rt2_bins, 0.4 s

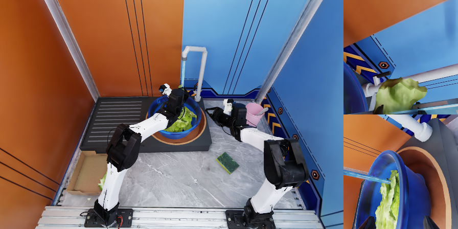R 479 -171 169, 73 58 -36, 5 -58 -82, 51. L 565 -19 254, 96 -25 -15, 3 -42 91, 31. Camera -121 31 860, 65 1 -76, 1 -100 0

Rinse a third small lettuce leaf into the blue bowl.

0 128 128 128 128 128 128 115 128 128 142 76 105 132 175
